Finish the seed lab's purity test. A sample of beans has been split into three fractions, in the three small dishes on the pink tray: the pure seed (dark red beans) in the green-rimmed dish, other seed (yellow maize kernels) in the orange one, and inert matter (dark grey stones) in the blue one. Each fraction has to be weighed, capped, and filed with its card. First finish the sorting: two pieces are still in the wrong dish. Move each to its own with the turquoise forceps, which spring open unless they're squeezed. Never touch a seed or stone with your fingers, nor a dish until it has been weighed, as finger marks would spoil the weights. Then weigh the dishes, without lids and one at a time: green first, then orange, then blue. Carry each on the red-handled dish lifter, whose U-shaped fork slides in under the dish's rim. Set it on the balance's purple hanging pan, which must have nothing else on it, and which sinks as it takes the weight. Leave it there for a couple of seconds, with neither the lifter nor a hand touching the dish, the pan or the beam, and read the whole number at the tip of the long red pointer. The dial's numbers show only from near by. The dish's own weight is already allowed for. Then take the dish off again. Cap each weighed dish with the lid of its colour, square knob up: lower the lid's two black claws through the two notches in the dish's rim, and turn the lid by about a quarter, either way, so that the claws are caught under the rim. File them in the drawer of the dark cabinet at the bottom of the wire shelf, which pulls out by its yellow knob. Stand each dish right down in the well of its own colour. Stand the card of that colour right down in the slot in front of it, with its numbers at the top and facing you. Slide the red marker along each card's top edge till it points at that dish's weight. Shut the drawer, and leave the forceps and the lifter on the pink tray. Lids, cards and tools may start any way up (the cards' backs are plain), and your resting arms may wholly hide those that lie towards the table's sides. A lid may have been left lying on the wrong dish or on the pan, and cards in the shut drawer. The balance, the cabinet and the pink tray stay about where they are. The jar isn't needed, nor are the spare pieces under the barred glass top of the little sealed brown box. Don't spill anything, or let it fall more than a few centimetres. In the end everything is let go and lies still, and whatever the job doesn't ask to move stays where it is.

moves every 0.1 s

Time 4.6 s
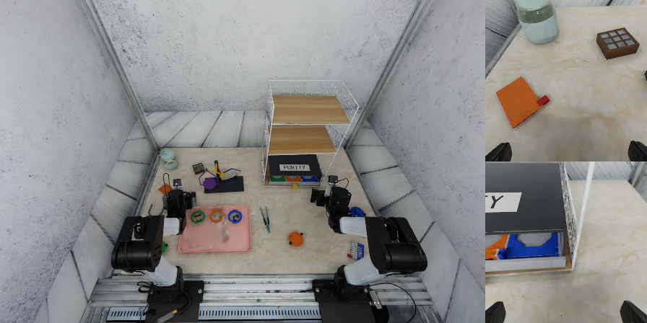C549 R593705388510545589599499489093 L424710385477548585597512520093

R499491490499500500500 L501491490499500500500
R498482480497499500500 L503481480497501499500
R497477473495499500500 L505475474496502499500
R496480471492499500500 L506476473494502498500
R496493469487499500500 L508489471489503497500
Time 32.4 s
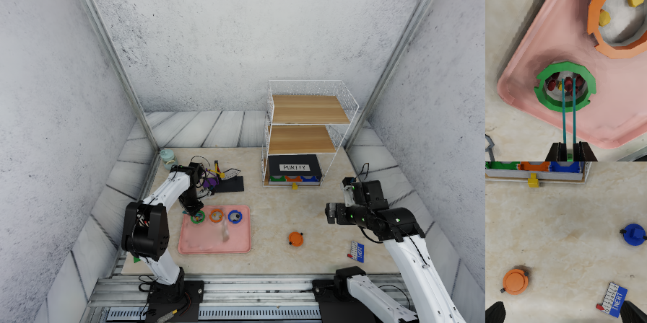C549 R584667340501584555600499500093 L443704356492599492564499423014

L500504500
L500504500
L499504499
L499503499
L500502500
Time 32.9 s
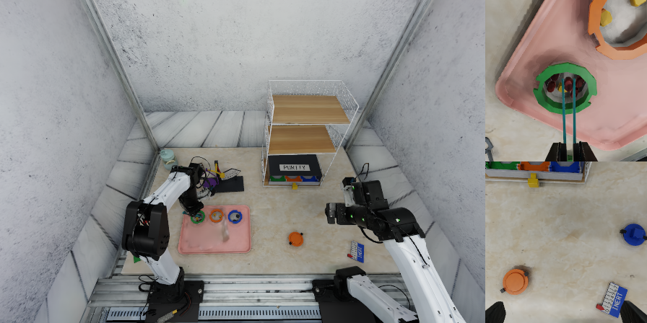C549 R584667340501584555600499500093 L443705356492599491564499423014

L500501500
hold
hold
hold
L500499500500500499514
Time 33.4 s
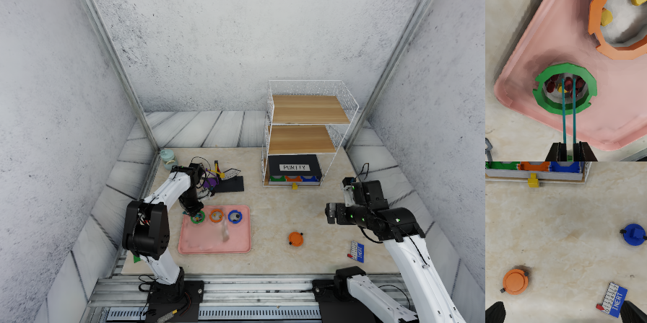C549 R584667340501584555600499500093 L443705356492599491564498423016

hold
L500499500500500499496
L501499500500500500491
hold
hold
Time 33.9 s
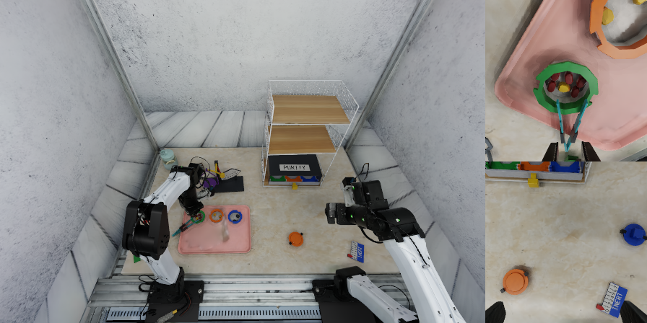C549 R583667340501584555600499500093 L443705356492599491564498423017

hold
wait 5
L500492500
L500485500
L500478501
L500475500
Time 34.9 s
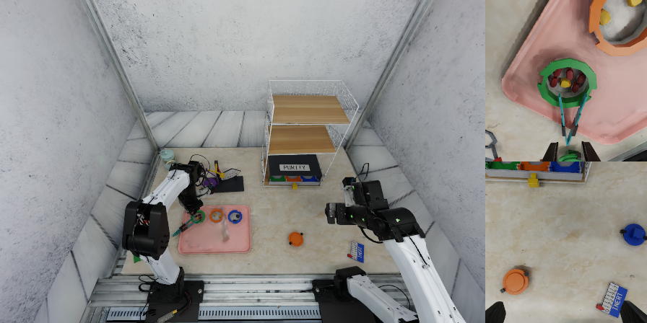C549 R583667340501584555600499500093 L443701357492599491564499423017

L495478484505488497491
L490482469510475494491
L486495454514462490500
L486507453517454487500
L494511473513466489500
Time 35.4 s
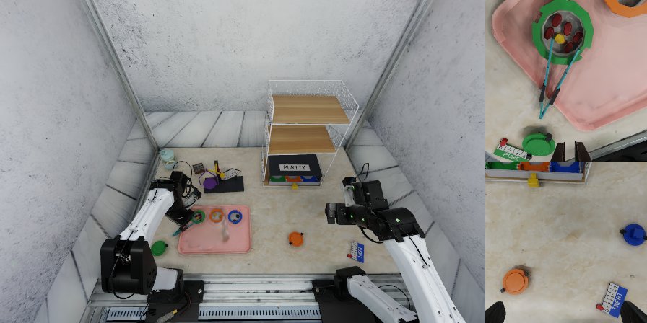C549 R583667340501584555600499500093 L437698340499600501586502449007

L502507495509480492500
L506502511507491495500
L505502510505495496500
L504502506503497497500
L504502503502498498500
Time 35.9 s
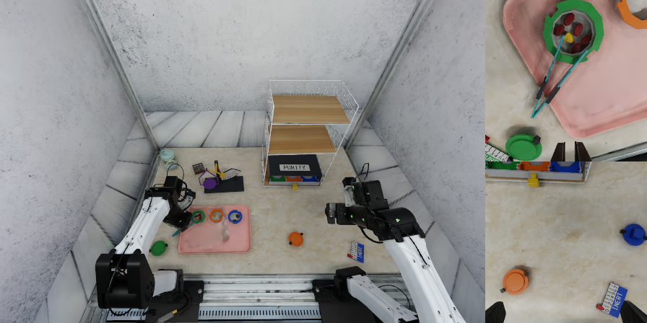C549 R583667340501584555600499500093 L437699340503600508592501461007

L503502502
L502502501
hold
hold
hold
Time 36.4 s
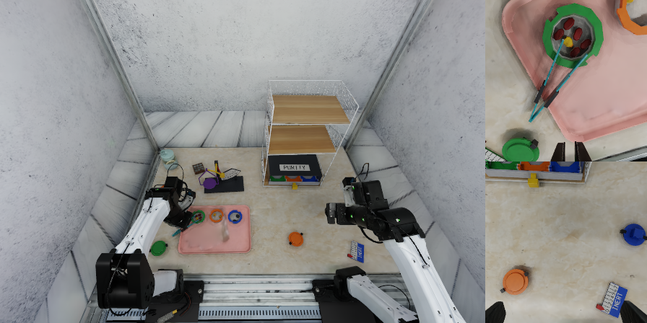C549 R583667340501584555600499500093 L438700341504600509592500462007

hold
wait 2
L495490501506506493540
L492481503512512487540
L489489505520518480525
L493502507525524477505
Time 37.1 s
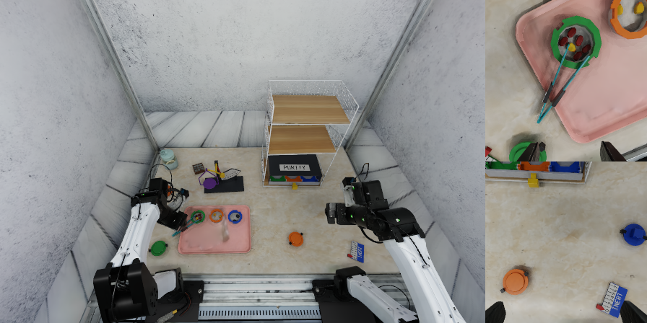C549 R583667340501584555600499500093 L433697341517597519590493458049

L498515507529529476500
L502515512534531476500
L503511517541530478500
L502509519545529479500
L502513518545526481500
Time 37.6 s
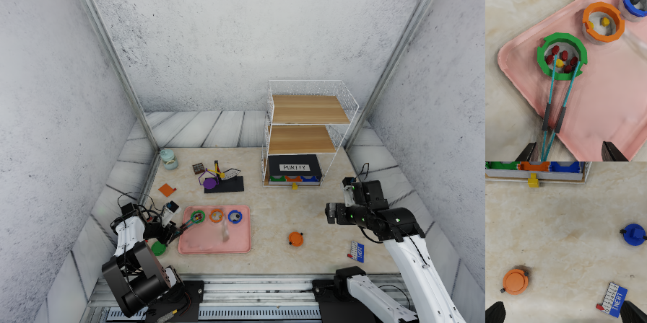C549 R583667340501584555600499500093 L431708341552575540573485434050

L502516517545523483500
L503507514536516490500
L502496512527510496500
L501488511519505501500
L500489507512503500500
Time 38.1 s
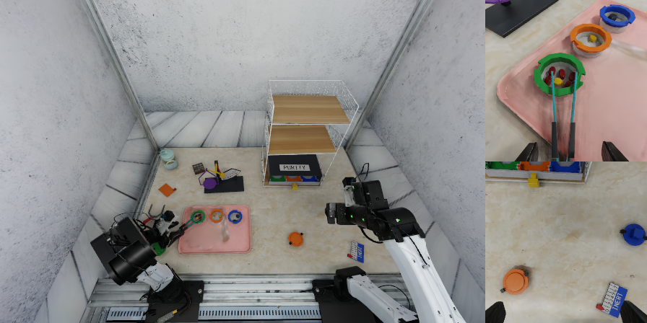C549 R583667340501584555600499500093 L431713344566555551561499421050

L501492504507501499500
L501493503505501498500
L501494502503500498500
L501496501
L501497500
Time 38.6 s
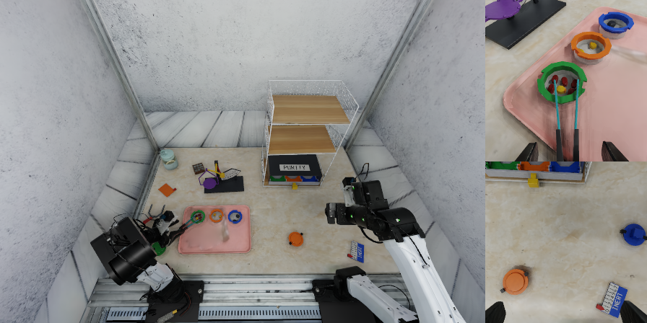C549 R583667340501584555600499500093 L431711345568551553560504420050

hold
hold
hold
hold
hold
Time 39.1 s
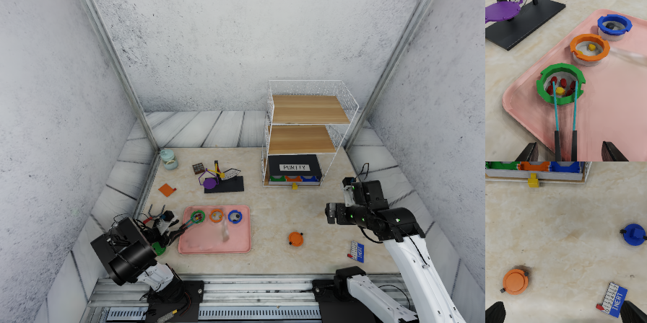C549 R583667340501584555600499500093 L432711345568551553560503420050

L501505504
L504509508
L503509508
L505512507
L505514505
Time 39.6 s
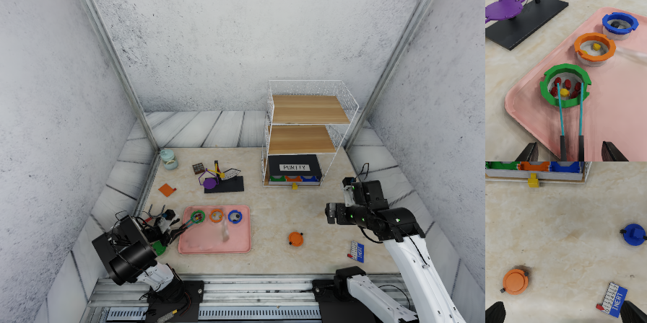C549 R583667340501584555600499500093 L432712347567552553560504420050

L506515505
L505513504
L503513503
L502513502
L502514500
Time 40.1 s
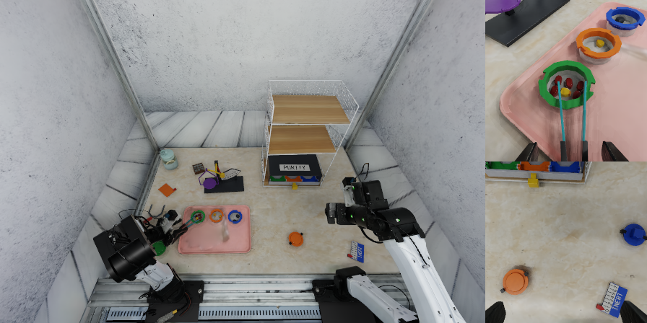C549 R583667340501584555600499500093 L433715348567552554561504421050

L503513500
L503511500
L503509500
L503508499
L504507499499500499486
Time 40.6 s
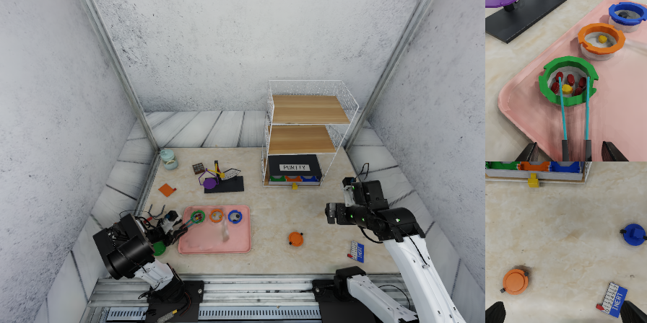C549 R583667340501584555600499500093 L433717349566552554561504421047

L504506498499500498486
L504506498499500498493
L503506499
L503505499
L502503500
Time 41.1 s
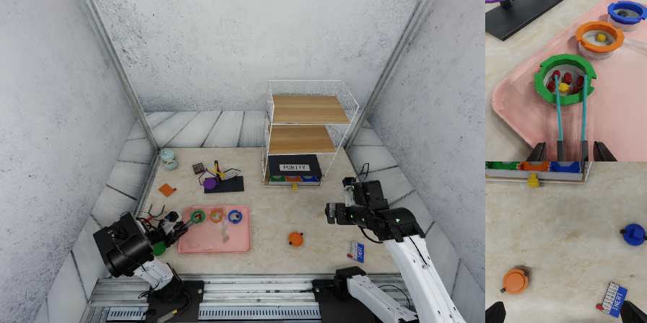C549 R583667340501584555600499500093 L433718348567551553561503421037

L501501500500500500472
L500500500500500500472
L500500500500500500486
hold
hold
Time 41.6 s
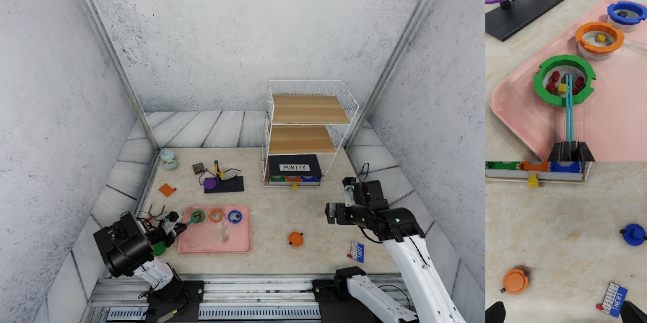C549 R583667340501584555600499500093 L434718348567551554561503421011

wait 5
L500495500
L500490500
L500480500501500505500
L500469502503501509500
L499468503505503517500
L498474503504503521500
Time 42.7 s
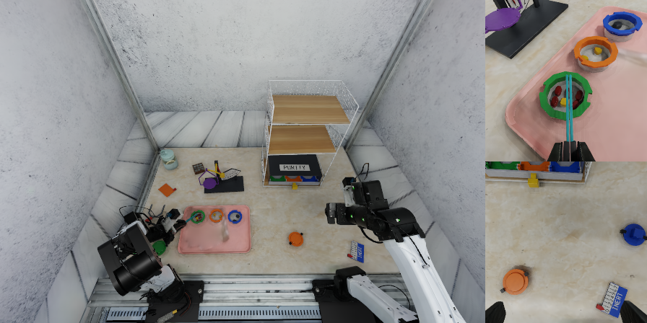C549 R583667340501584555600499500093 L435710349564554555558513420011

L498483502503503524500
L496486502502503526500
L494488504502503528500
L492488505502503529500
L490488507502503529500
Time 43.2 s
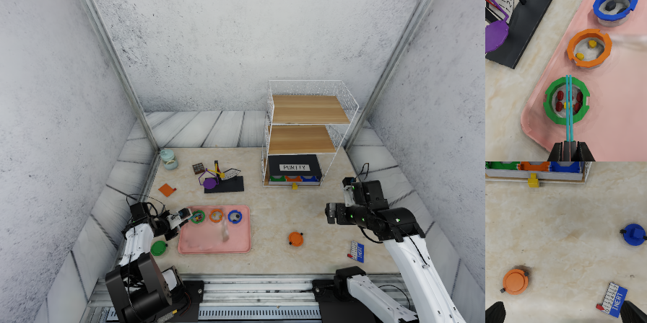C549 R583667340501584555600499500093 L438704349551568553543533416011

L489487507503503530500
L489486508503504530500
L488485508503505531500
L487485509503505531500
L487484509503505531500
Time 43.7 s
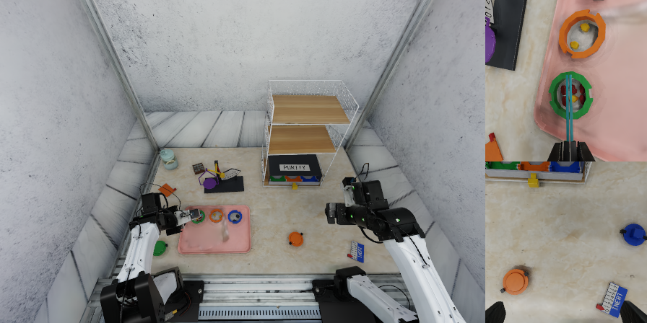C549 R583667340501584555600499500093 L439701350534581548521543412011

L487484509502506531500
L487482510502507532500
L487482510502507532500
L487483510501507531500
L487484510499507531500
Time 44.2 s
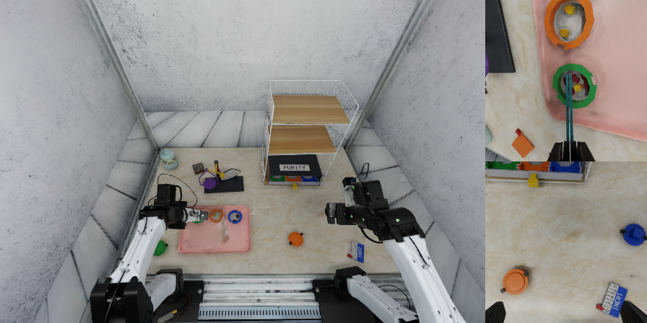C549 R583667340501584555600499500093 L441697352514589543492544411011

L487483511499507531500
L488481512499508530500
L488481511498508530500
L489481511497509529500
L490481512496509529500
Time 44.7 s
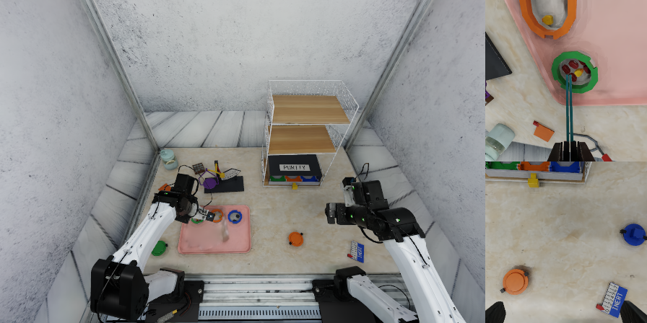C549 R583667340501584555600499500093 L442694355492593536466531411011

L492483512496510528500
L493484513495510528500
L493490512494510528500
L493496512493510528500
L490504509494509524500
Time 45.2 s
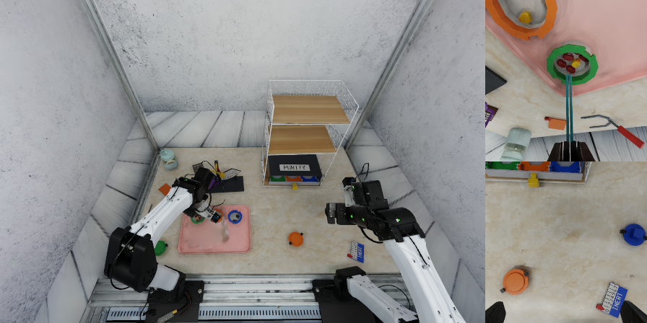C549 R583667340501584555600499500093 L445694359472592527446508416011

L489508507497507519500
L488505506500504514500
L490505506502503511500
L491507506502502508500
L492506506503501507500
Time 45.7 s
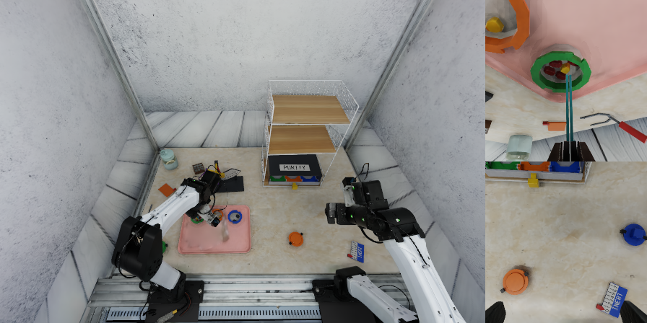C549 R583667340501584555600499500093 L444700359464590524442498419011

L493504507504501506500
L493503507504501506500
L493501507504501505500
L493502506503501505500
L494502506503501505500
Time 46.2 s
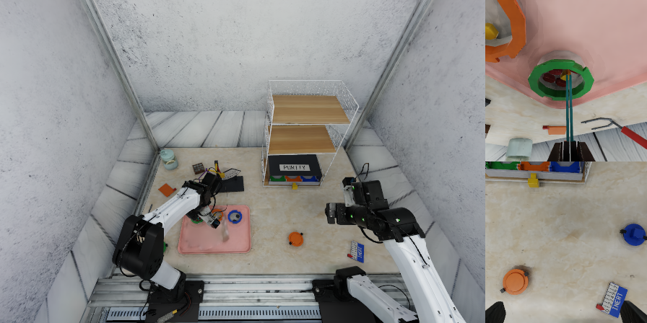C549 R583667340501584555600499500093 L444702359464590525441499419011

L493502505503500505500
L493500505503500505507
L493497505503500505507
L493496506503500505500
L493496505503500505500
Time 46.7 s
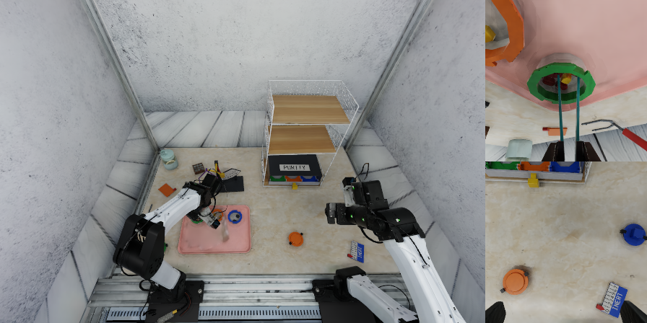C549 R583667340501584555600499500093 L444704360463589525441499419018

L494496504502500505500
L495497503502500504500
L497498502
L499498501
hold
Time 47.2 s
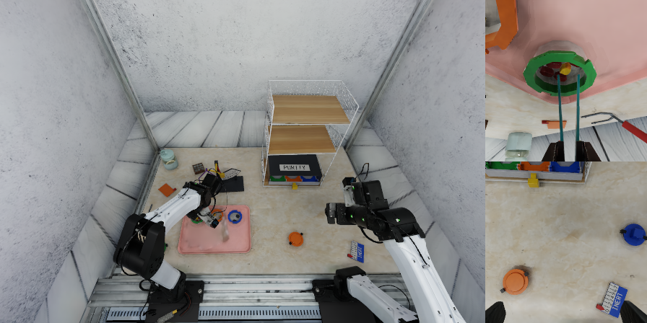C549 R583667340501584555600499500093 L442703361459587527442498419018

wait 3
L501500501
L501501503498501500500
L501500503
L501499503
L501496503
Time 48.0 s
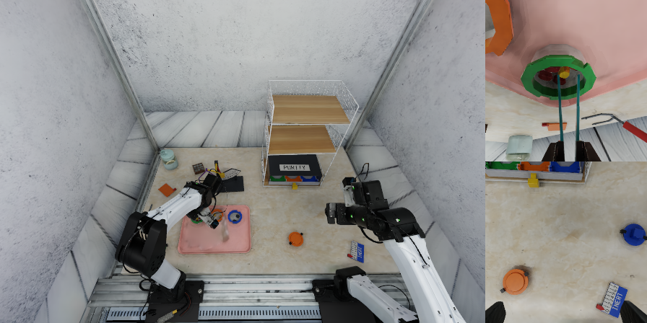C549 R583667340501584555600499500093 L442704361458587526441495420018

L501496503
L501496502
L501497502
L500499500
hold
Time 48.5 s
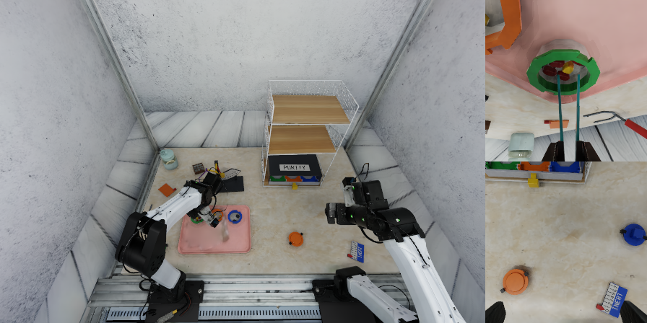C549 R583667340501584555600499500093 L442703362459587527440496420018

hold
hold
L501503500
L501505500
L500507500
L500508500
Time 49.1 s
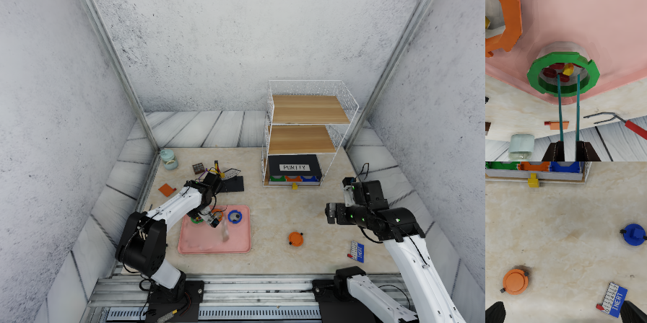C549 R583667340501584555600499500093 L443703362459587526440496420018

L500510500
L500511499
L499510498
L499508498
L499507498
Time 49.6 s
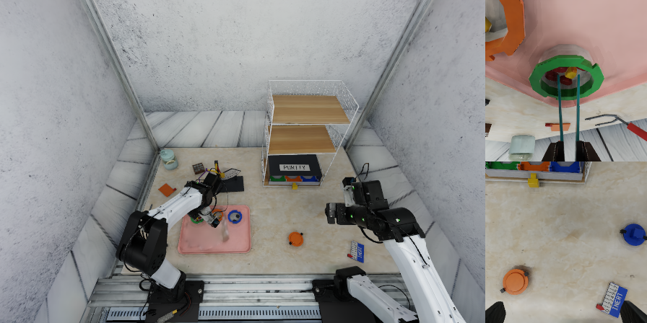C549 R583667340501584555600499500093 L443704362460587527440497420018

L499507497
L499507497
L499505498
L499502500
hold
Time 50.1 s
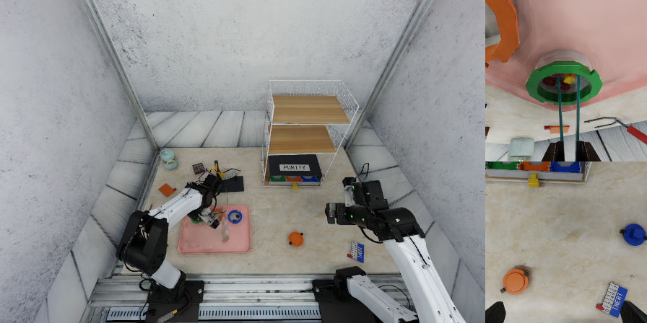C549 R583667340501584555600499500093 L443705362459588526440496420018

hold
hold
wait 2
L500500499500500500494
L500500499500500500494
hold
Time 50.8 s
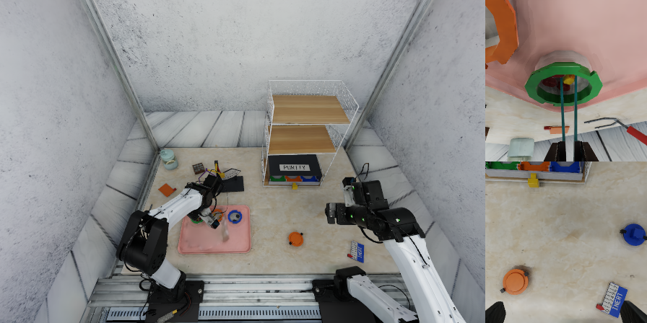C549 R583667340501584555600499500093 L443706362459588526440496420015

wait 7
L500496500
L500492500
L500487500
L500481500
L501474501
L503468504
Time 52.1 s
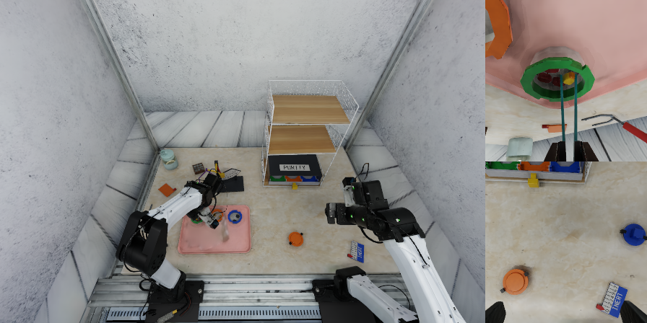C549 R583667340501584555600499500093 L442703361459588525440494420015

L502473504503500499500
L501481502
L500488501
L501490502
L501490503
